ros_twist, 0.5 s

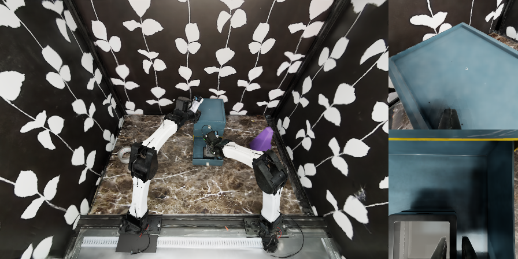R 395 -77 55, 48 -3 -87, -3 -100 1, 18. L 554 18 235, 66 -59 -46, -67 -74 0, 0. Camera -113 52 907, 62 -1 -78, 0 -100 1

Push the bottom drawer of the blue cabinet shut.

right_twist: {linear: {x: -0.027, y: 0.004, z: 0.099}, angular: {x: -0.01, y: -0.10, z: 0.00}}
right_gripper: {position: 0.019}
left_twist: {linear: {x: 0.000, y: -0.001, z: 0.000}, angular: {x: 0.00, y: 0.00, z: 0.00}}
left_gripper: {position: 0.000}
